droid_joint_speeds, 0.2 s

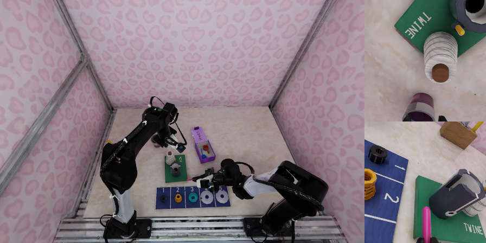R joints 42 92 19 48 -35 -49, 190 2 82, 15 92 -36, 86 6 51, 6. L joints -25 109 98 -73 1 106, 347 138 155, 9 -6 -99, -75 65 -11, 24. Camera -115 61 884, 64 0 -77, -1 -100 -1

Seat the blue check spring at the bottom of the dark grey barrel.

[0.00, 0.00, 0.00, 0.00, 0.00, 0.00, 1.00, -0.22, 0.24, 0.27, 0.01, -0.01, 0.02, 0.74]
